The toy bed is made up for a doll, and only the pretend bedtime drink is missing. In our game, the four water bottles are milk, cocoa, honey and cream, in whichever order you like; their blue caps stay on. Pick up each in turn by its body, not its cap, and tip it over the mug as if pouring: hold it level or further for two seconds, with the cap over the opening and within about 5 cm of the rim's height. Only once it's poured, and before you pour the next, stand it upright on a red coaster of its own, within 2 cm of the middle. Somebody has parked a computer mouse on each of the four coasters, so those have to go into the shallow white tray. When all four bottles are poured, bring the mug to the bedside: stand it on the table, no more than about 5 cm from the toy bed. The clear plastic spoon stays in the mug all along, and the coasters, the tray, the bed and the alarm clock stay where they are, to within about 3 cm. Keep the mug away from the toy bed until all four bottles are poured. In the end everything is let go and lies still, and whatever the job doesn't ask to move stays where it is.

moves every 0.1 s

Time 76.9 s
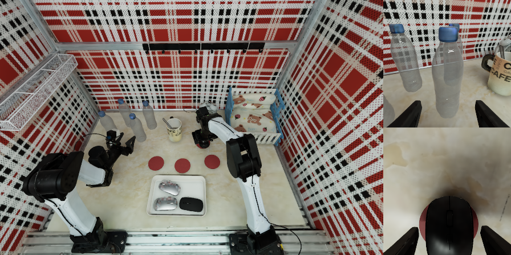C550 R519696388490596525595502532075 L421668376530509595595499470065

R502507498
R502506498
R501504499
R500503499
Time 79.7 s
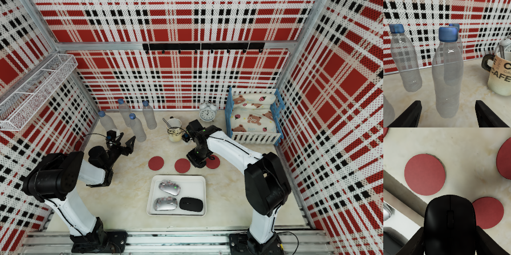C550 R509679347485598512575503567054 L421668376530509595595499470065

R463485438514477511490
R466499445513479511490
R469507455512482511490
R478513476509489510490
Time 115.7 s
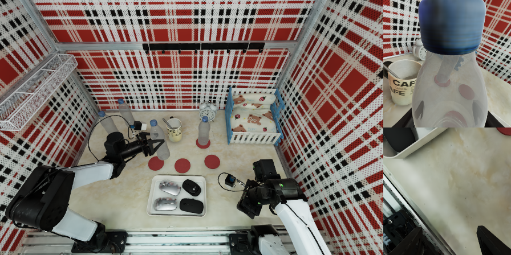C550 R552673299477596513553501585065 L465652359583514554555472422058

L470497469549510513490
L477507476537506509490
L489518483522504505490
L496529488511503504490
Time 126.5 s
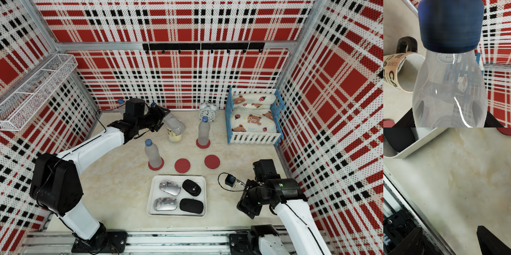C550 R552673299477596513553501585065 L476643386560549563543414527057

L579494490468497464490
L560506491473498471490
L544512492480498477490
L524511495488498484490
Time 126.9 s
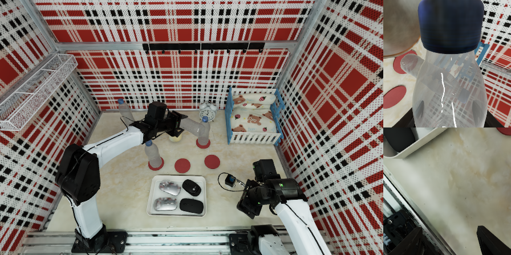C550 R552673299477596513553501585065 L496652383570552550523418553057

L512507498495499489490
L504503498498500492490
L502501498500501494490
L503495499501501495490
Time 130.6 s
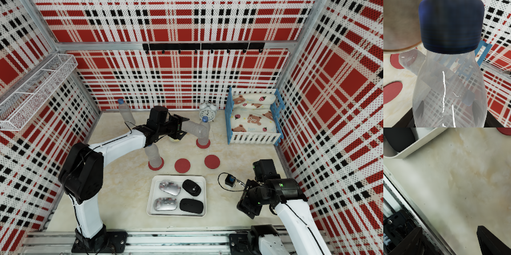C550 R552673299477596513553501585065 L498655382573548548516419557057

hold
hold
hold
hold
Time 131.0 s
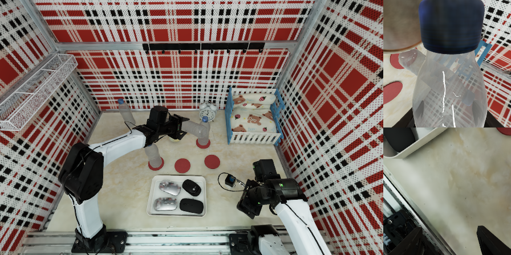C550 R552673299477596513553501585065 L498655382573548548516419557057

hold
hold
hold
hold
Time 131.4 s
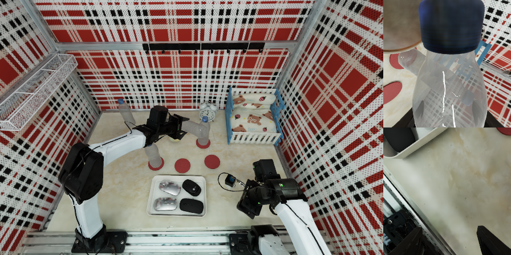C550 R552673299477596513553501585065 L498655382573548548516419557057

hold
hold
hold
L498503500500500503490
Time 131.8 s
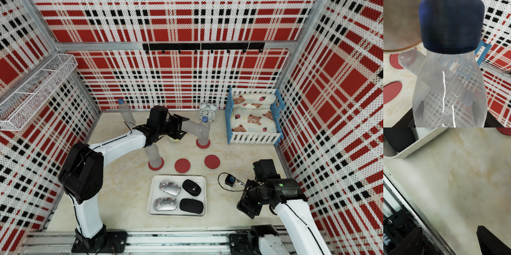C550 R552673299477596513553501585065 L498655382573548548516419557057

L495504500500499506490
L493490503512499512490
L492477506524499519490
L494470497536501525490
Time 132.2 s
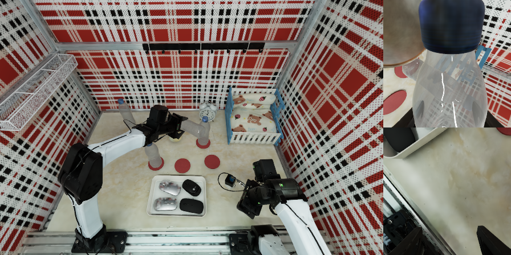C550 R552673299477596513553501585065 L495654384566551555524416549057

L496464488544502530490
L499467477548504533490
L498476474550503535490
L494485475550501536490
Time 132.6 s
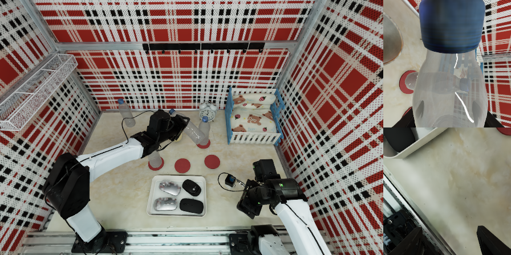C550 R552673299477596513553501585065 L496646377557544569548414515057

L490489476549499536490
L488486475549498536490
L488479474551498535490
L488475471551497534490
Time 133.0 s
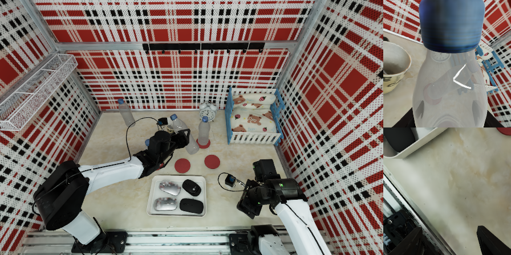C550 R552673299477596513553501585065 L493650367545529584579444477057

L488474468550497534490
L489481467545497529490
L489487466540497525490
L490503473529498517490
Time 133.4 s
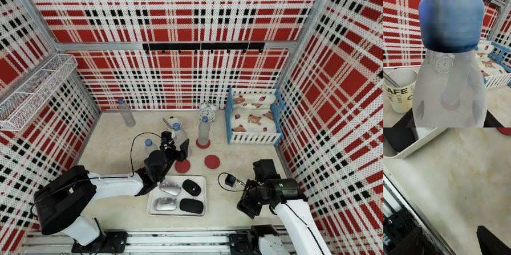C550 R552673299477596513553501585065 L491649357541508591590482460057

L493522480519498512490
L496535489509499509490
L497540492504499508490
L498530493503500505490
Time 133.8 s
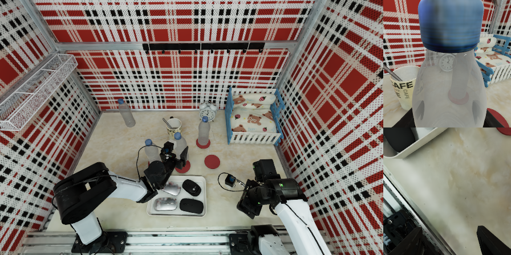C550 R552673299477596513553501585065 L490659354540504592592494460057

L498523493502500503490
L498520493
L498520493
L499523492500501504490
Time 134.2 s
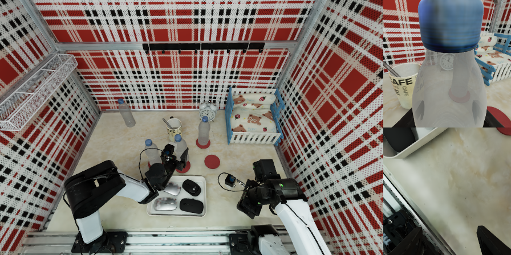C550 R552673299477596513553501585065 L490662355540503592592494460057

L500526491498502505490
L501528490496503506490
L502530490495504506490
L502527490496503506490
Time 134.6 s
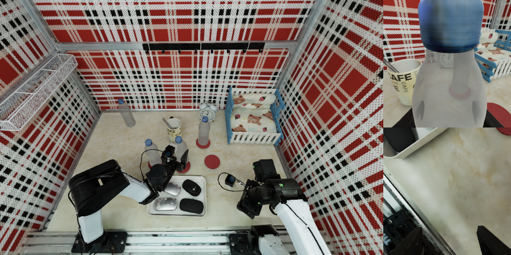C550 R552673299477596513553501585065 L491665355540505592592495460057

L502526490496503506490
L501522490497503505490
L501520491497503505490
L500520491497503505490
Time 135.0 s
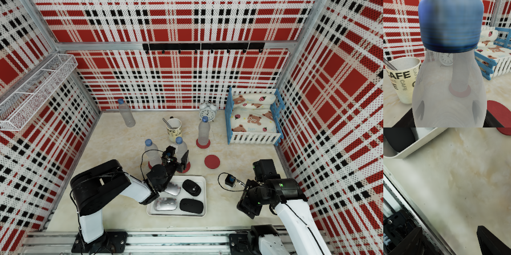C550 R552673299477596513553501585065 L491666354540506591591496460057

L500520491497503505490
L500517492498502504490
L501509495
L501501498
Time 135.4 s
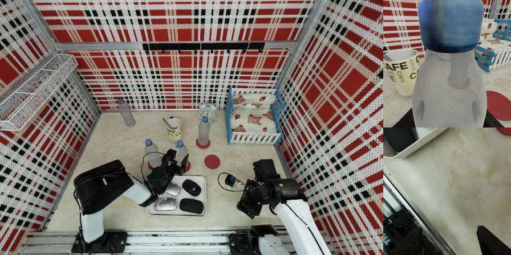C550 R552673299477596513553501585065 L491671352542510590591498458057

hold
hold
hold
L500500499500500500529
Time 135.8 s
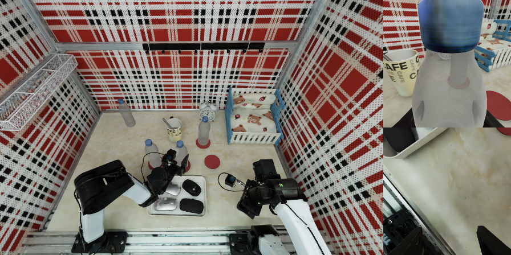C550 R552673299477596513553501585065 L491671352542509590591498458058

L500500500500500500529
L500500500500500500526
L499504500
L499505500
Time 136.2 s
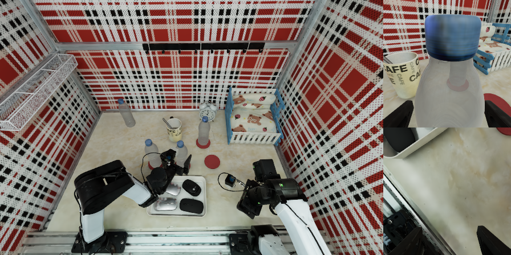C550 R552673299477596513553501585065 L491669352542507590591497458085

L499506500
L496504499498499502500
L492501497499497501500
L482499482498495501500
L473493468499494501500
L468486453499496502500
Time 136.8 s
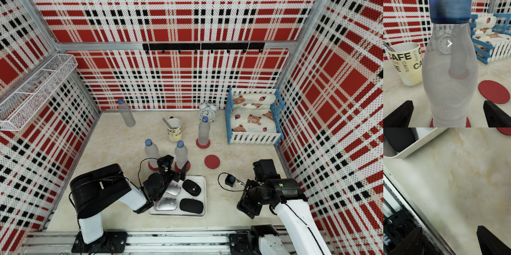C550 R552673299477596513553501585065 L486673344542513590591501458085

L467480449500497502500
L460473460500497500500
L454471473500496499500
L445465493501495494500
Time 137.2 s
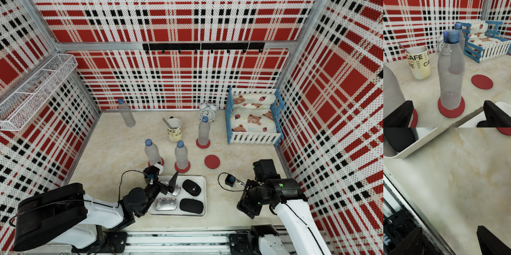C550 R552673299477596513553501585065 L475662329543509590590499457085

L442463506501494491500
L437465519501493488500
L440467524500495486500
L437478532500493489500
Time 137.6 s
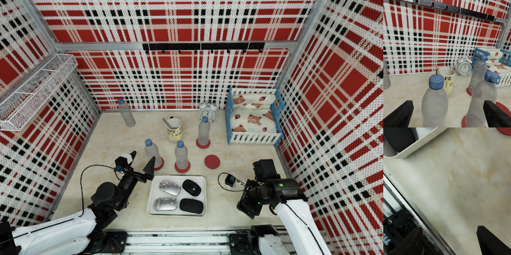C550 R552673299477596513553501585065 L451645336530494595594487470085

L435486537499491491500
L439496548497489496500
L443498558497487499500
L456504567496489502500
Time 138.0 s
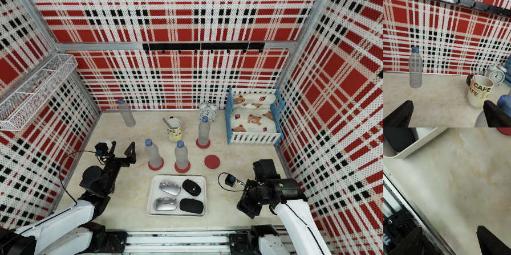C550 R552673299477596513553501585065 L427648354509501600598484491085

L464507571498491504500
L469509572500492506500
L470510573502492507500
L469513574503492508500
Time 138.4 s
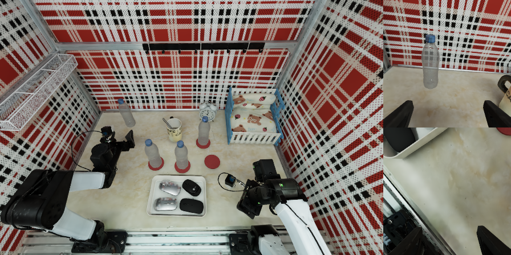C550 R552673299477596513553501585065 L416659378499512599599489502085

L469516573503492509500
L471514567504493508500
L473513560504493507500
L479505543504495505500
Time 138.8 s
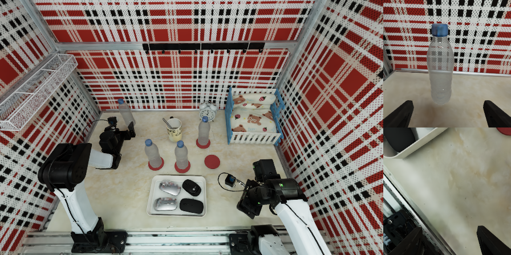C550 R552673299477596513553501585065 L408669399492512599600496508085

L483500531504495503500
L487495516504496502500
L489494509503497501500
L490495504502497501500
